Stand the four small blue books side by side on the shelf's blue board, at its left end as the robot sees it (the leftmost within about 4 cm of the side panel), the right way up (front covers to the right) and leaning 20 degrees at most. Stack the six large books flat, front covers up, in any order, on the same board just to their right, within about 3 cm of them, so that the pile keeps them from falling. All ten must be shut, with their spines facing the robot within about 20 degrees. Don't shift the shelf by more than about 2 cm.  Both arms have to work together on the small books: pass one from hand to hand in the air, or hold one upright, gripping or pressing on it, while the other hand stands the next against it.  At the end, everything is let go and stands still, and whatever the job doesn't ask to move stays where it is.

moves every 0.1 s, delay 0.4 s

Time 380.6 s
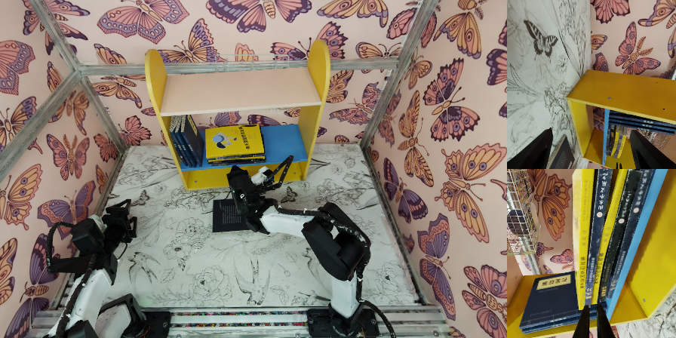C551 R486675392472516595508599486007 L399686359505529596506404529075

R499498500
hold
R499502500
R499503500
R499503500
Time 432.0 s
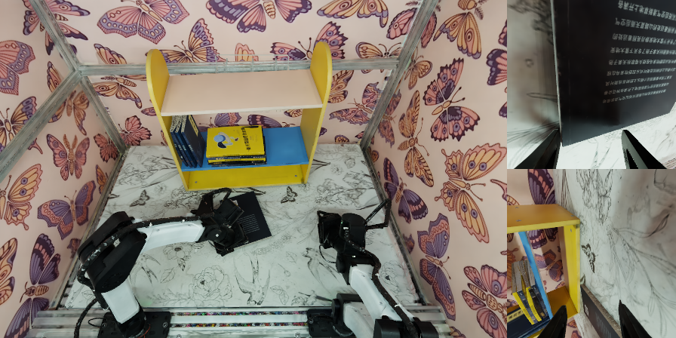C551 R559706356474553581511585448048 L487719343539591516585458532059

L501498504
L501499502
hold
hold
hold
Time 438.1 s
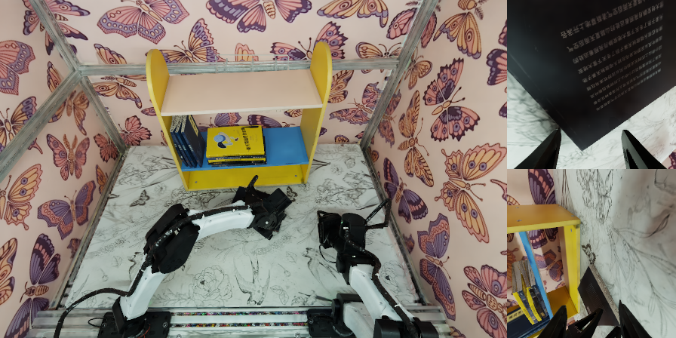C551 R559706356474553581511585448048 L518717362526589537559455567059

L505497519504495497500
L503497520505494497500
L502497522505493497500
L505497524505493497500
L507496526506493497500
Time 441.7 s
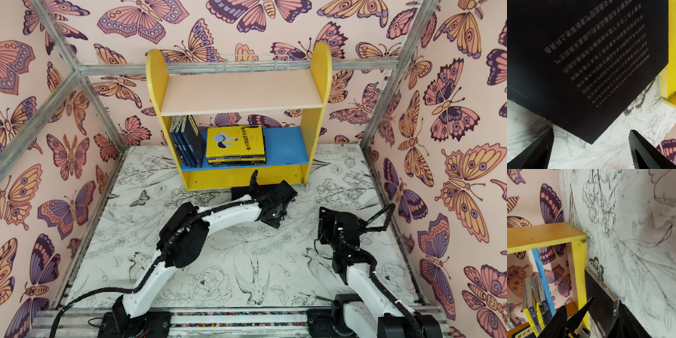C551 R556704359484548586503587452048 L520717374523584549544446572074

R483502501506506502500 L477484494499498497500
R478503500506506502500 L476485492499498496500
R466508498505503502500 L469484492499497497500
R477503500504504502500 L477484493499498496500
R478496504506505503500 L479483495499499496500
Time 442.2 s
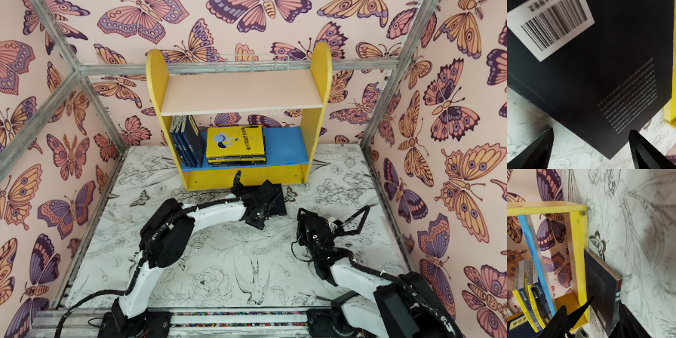C551 R543707360484544588502589455048 L506717374517586548541450576074

R473493506508505504500 L477484494500499496500
R463500503506502503500 L470486491499498497500
R476501502504503502500 L478486492499499496500
R478499502504502502500 L492487496500501496500
R476500502504501502500 L502491497500502495500
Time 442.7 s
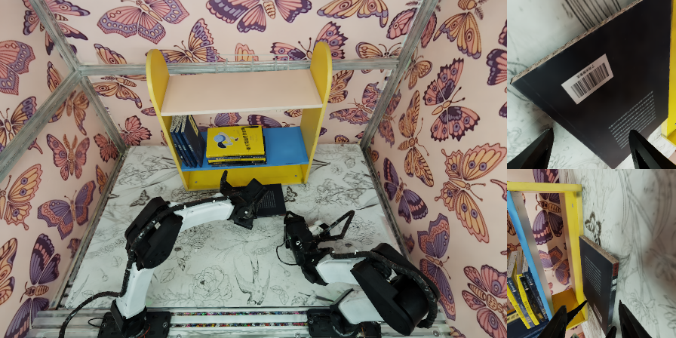C551 R529711360483543589503590457048 L494716373513587548537451579074

R467506500503498500500 L505494497500503496500
R467508499502497500500 L504496497500502496500
R478504500 L503497497499502496500
R486506504502500500500 L503500496499502497500
R492509508502500500500 L503503494498502497500
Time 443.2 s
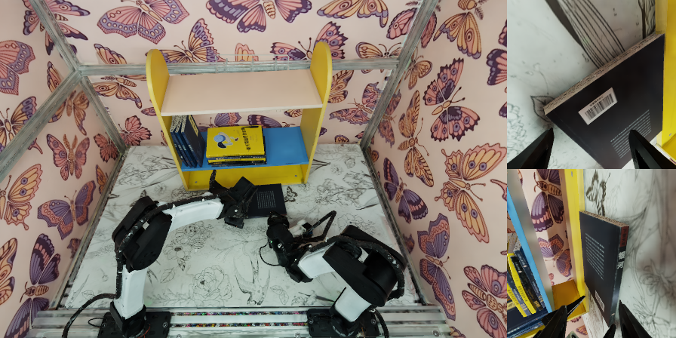C551 R516714361479541589504591459048 L487715374512587548534451580074

R495511507 L504504493498503497500
R499510507501501499500 L503506492498503498500
R501507506 L503507492498503498500
R502507507501501499500 L502508492498503498500
R504509506500501498500 L502508492498502498500
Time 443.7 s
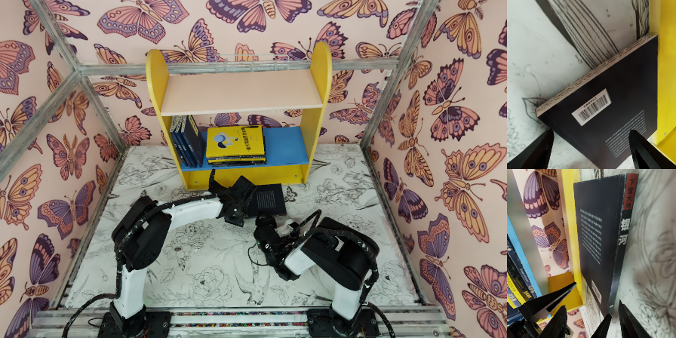C551 R508717363476540589504592460048 L488714375513586549533449580074

R503509505 L502508492497502499500
R503507503 L502508492497502499500
R502505501 L501510492497502499500
R502504500 L501513492497502499500
R501503499 L501513491497502499500
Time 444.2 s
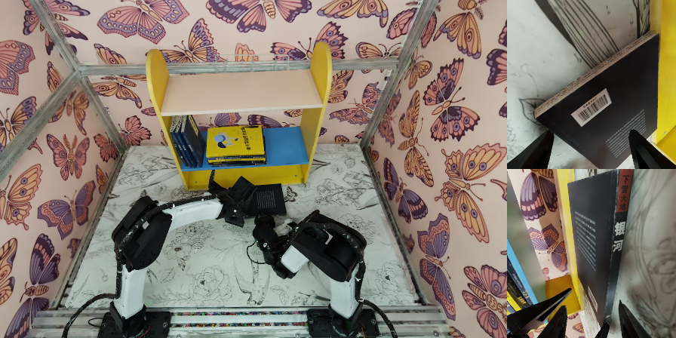C551 R508719365478539589503592461048 L488715375514586550533449579074

R502504499 L501512491497502499500
R502504499 L500510491497502499500
R502504499 L501508492497502499500
R502504499 L500508491496502500500
R502503499 L501506492497502500500
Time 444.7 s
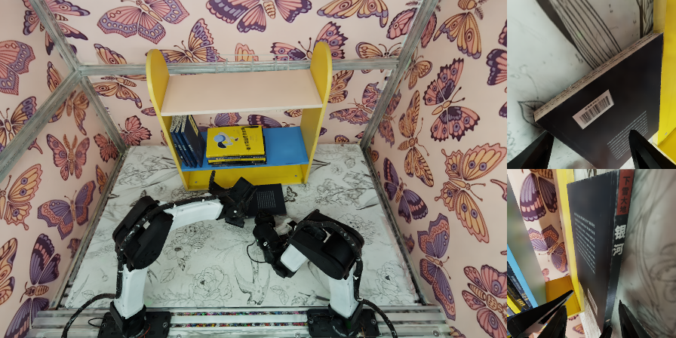C551 R508720366478539589503592461048 L488716375514586550533449579074

R502502499 L501505493497502500500
R502502499 L500505494497502500500
R501502498 L500505494
R501501498 L500505494
R501502498 L500505494
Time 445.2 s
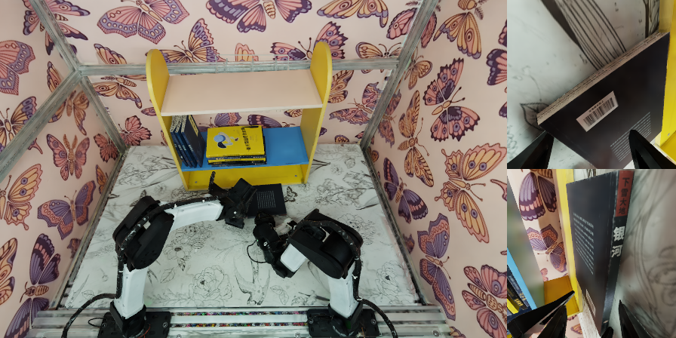C551 R508720366478539589504592461048 L488717375514586549533449579074

R501502498 L500505494
R501501499 L500505494
L500505494
L500505494
L500505494
L500501496
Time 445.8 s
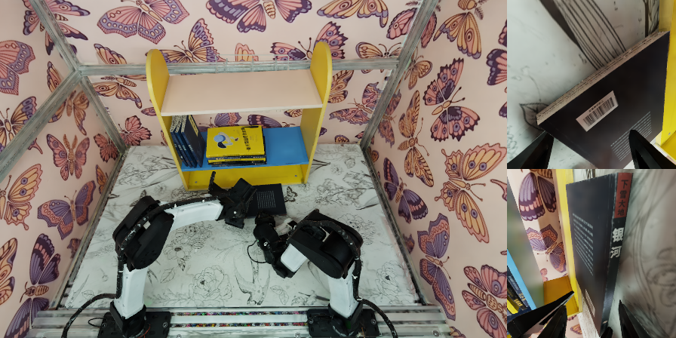C551 R508720366478539589505592461048 L488717375514586549533449579074

L501497498
L501498500
L501498502
L501499503
L501499505
L500499508
L500499510
L500499512
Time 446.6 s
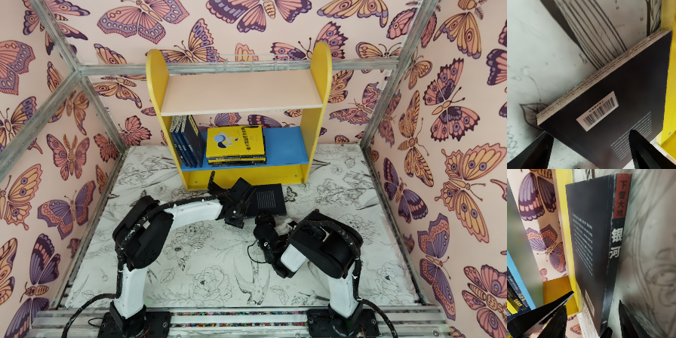C551 R508720366478539589505592461048 L488717375516586548533450580074

L499500512
R500500499 L498498513
R499501499 L497498514
R500501501 L497496514
R501501503 L497494514502498502500
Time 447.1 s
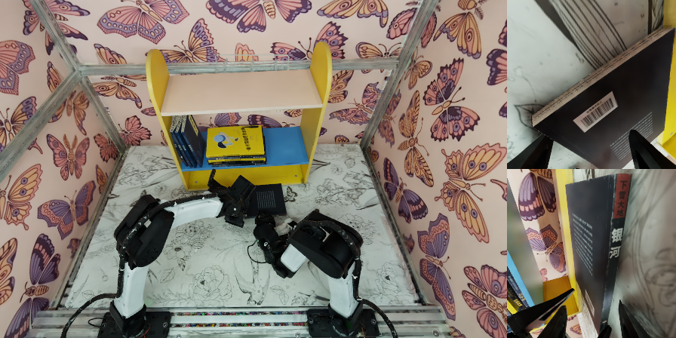C551 R508720366478539589505592461048 L488717376517587546534452580074

R501501505 L497492514503498502500
R499502505 L497489515503498502500
R499502507 L497486515504498502500
R498502507 L497483515504498501500
R498501508 L496480515504497501500
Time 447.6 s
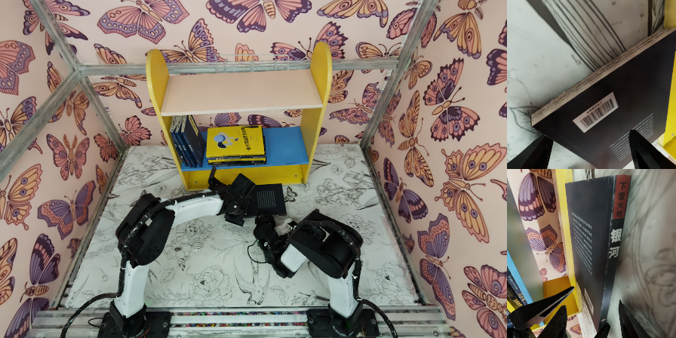C551 R508720366478539589505592461048 L488717377517588544535453581074

R497500509 L497477516505497501500
R496498509 L498477516505497501500
R495498508 L499477516506497500500
R495498506 L499476515506497500500
R495498505 L499475515507497500500
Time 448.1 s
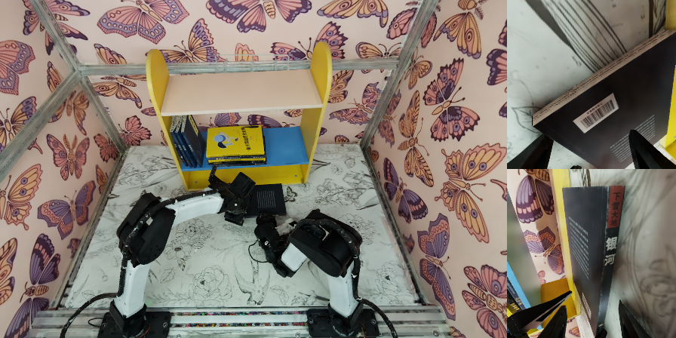C551 R510722367479541589505591459048 L488717377516589542535455582074

R495498505 L499474515507497499500
R495498505 L499475514507498499500
R496498505 L500475512507498499500
R498498503 L500475512507498499500
R499498502 L500475513507498499500
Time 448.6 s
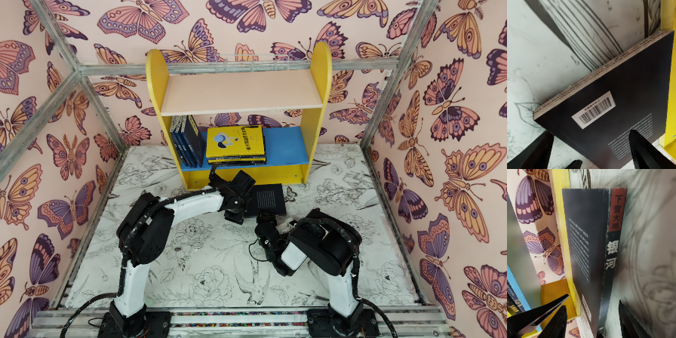C551 R510722368479541589505591460048 L488716377515590541536456582074

R499498501 L500475512507498499500
R499498501 L500475512507498499500
R500498501 L500476512507498499500
L500477512507498499500
L500479512507498499500
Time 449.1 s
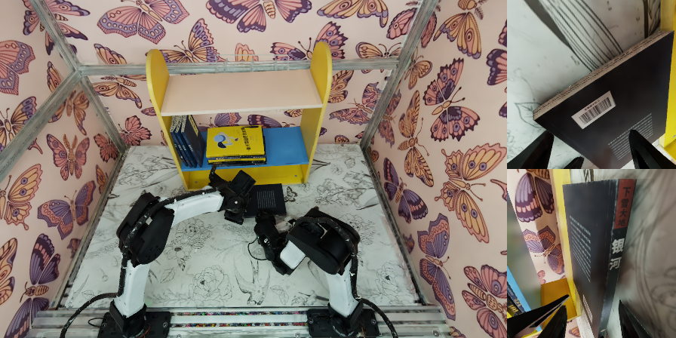C551 R509722369478540589505591460048 L488716377515590541536456582074

L501483512507498499500
L501488511506498499500
L501493511506498499500
L501495511505498499500
L501495510505498499500
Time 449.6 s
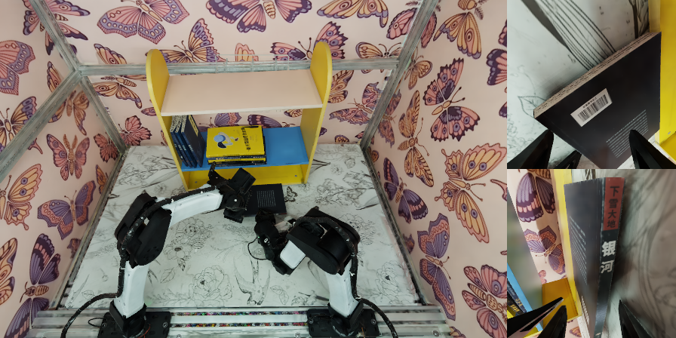C551 R509721369478540589505592460048 L488712377515590542536456582074

L501495510505498499500
L501495510505498499500
L501495510504499498500
L501495510504499498500
L501496509504499498500
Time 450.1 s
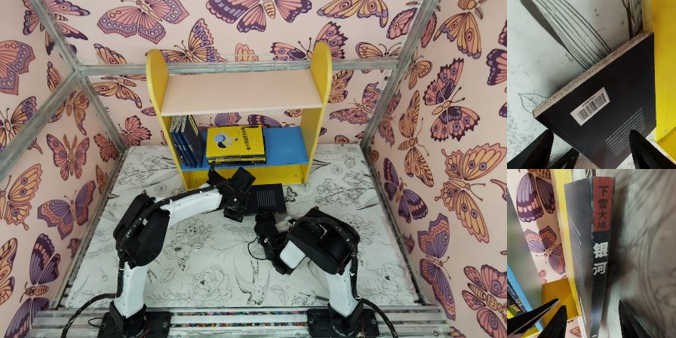C551 R509721369478540589505592460048 L488711377515589543536455582074

L501496510504499498500
L501496510504499498500
L501496510504499498500
L501496509504499498500
L501496509504499498500
R499500502 L501496509504499498500
R498500505 L501496510504499498500
R498500508 L501496509504499498500
R497501510 L501496509504499498500
R498503509 L501496510504499498500
R498504508 L501496509504499498500
R499505508498499498500 L502496509504499498500
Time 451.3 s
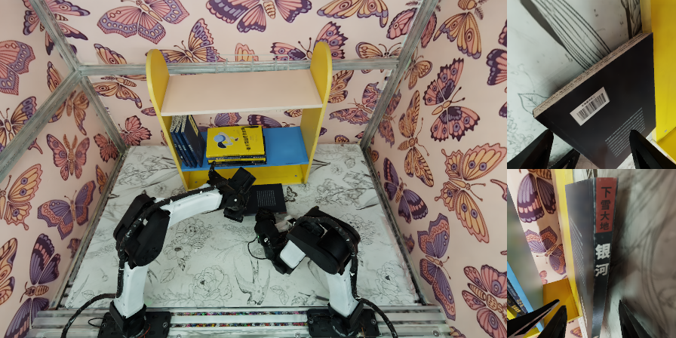C551 R508721370478539590504592461048 L488711377514589543536455582075

R498506508498499498500 L501496509504499498500
R499506508498499498500 L502495510504498498500
R499504509 L502495512505497497500
R500504506 L501497504504498498500
R499503504 L500500497504498498500
